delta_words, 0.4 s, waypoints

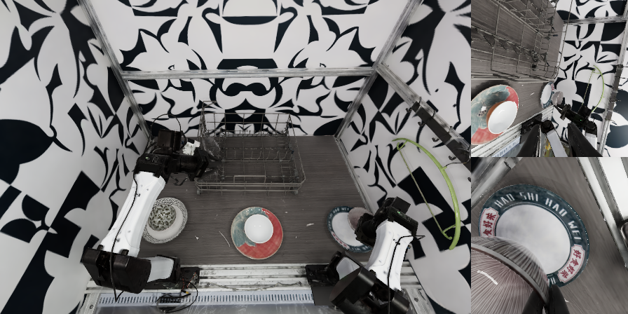R 473 774 250, 11 97 19, -51 22 -83, 5. L -68 563 416, 78 52 33, 48 -85 21, 26. Camera 885, 0 78 63, 100 0 0

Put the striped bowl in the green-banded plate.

R left 5 down 35 away 10 tipaway 0 close 5 L right 1 down 1 tipaway 0 open 1
